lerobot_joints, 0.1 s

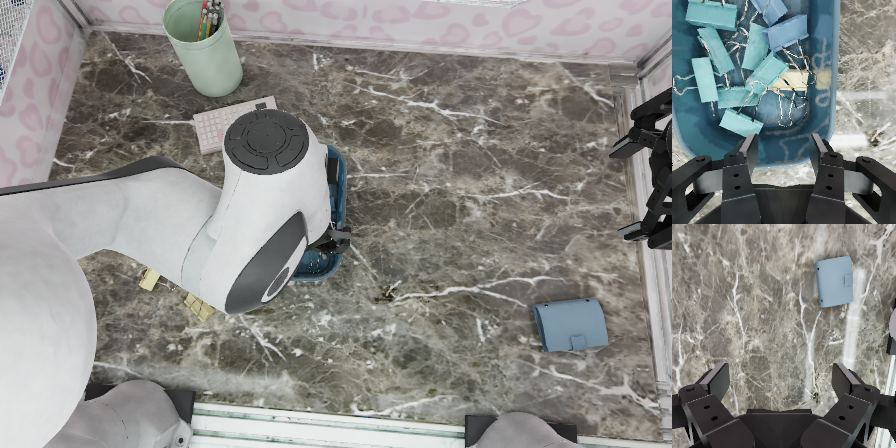R joints 1 -40 -1 -153 0 113 44, 335 -305 313, 1 1 -100, -100 -2 -1, 85. L joints 4 -8 -46 -158 -19 151 -69, 289 52 109, -5 -4 -100, -2 -100 4, 44. Camera 147 -3 754, 28 2 -96, 8 -100 0
{"right_j1.pos": 0.8, "right_j2.pos": -40.3, "right_j3.pos": -0.7, "right_j4.pos": -153.0, "right_j5.pos": 0.1, "right_j6.pos": 113.2, "right_j7.pos": 44.0, "right_grip.pos": 100, "left_j1.pos": 4.0, "left_j2.pos": -7.6, "left_j3.pos": -46.5, "left_j4.pos": -157.9, "left_j5.pos": -19.2, "left_j6.pos": 150.6, "left_j7.pos": -69.0, "left_grip.pos": 52}

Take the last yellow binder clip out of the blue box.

{"right_j1.pos": 0.8, "right_j2.pos": -40.3, "right_j3.pos": -0.7, "right_j4.pos": -153.0, "right_j5.pos": 0.1, "right_j6.pos": 113.2, "right_j7.pos": 44.0, "right_grip.pos": 100, "left_j1.pos": 5.3, "left_j2.pos": -0.8, "left_j3.pos": -46.1, "left_j4.pos": -158.7, "left_j5.pos": -18.8, "left_j6.pos": 157.4, "left_j7.pos": -65.7, "left_grip.pos": 27}
